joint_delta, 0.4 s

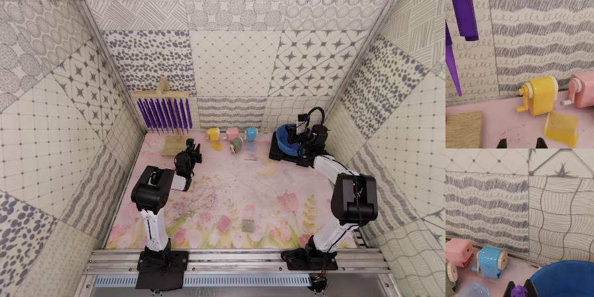R joints -4 101 68 22 -25 -4, 537 -271 248, 92 36 -18, 36 -93 -2, 9. L joints -13 113 47 63 0 2, 507 197 142, 98 -20 -6, -20 -98 -1, 22. Camera -119 61 881, 63 0 -77, 0 -100 0

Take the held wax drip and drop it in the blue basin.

R424563583426536480491 L551573605494449498501
